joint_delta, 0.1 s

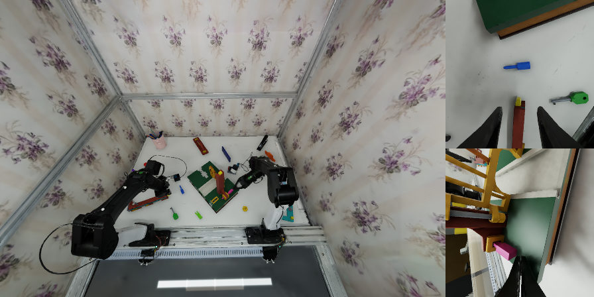R joints 5 105 63 -65 -48 -45, 245 -156 75, -25 73 -63, 57 -42 -71, 0. L joints -7 72 49 -54 13 58, 233 238 97, 19 -24 -95, -91 -40 -8, 47. Camera -128 -71 883, 65 -1 -76, -2 -100 0

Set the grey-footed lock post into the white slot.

L526535542399434557501
